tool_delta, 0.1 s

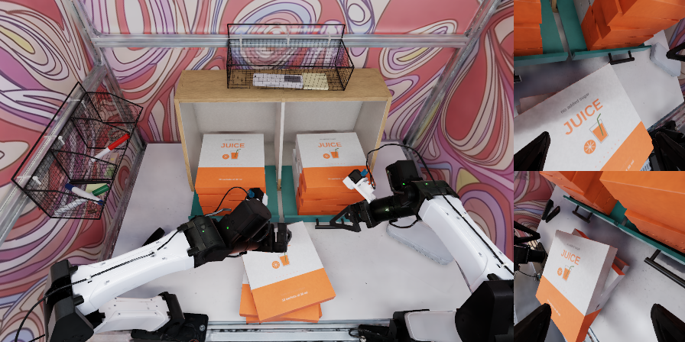R 231 674 381, -73 67 14, 63 58 53, 92. L 35 671 334, 53 73 44, 85 -46 -27, 93. Camera 870, 0 78 63, 100 0 0

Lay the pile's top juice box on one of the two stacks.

R479482523508499498499 L467474484512509496499
